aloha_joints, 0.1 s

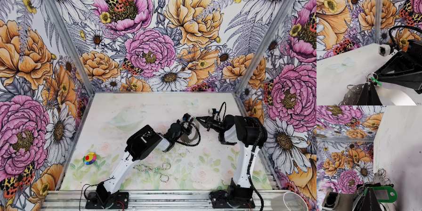R joints -7 129 47 77 -68 85, 432 -196 86, 47 88 -3, 1 -5 -100, 0. L joints -48 140 75 65 -3 -1, 422 -153 89, 71 -70 -2, -70 -71 0, 4. Camera -138 58 886, 65 0 -76, 0 -100 0
[-0.838, 2.447, 1.306, 1.129, -0.054, -0.013, 0.04, -0.118, 2.244, 0.827, 1.342, -1.190, 1.490, 0.00]

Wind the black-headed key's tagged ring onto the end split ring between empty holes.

[-0.838, 2.447, 1.305, 1.132, -0.054, -0.013, 0.00, -0.126, 2.238, 0.822, 1.343, -1.196, 1.487, 0.00]
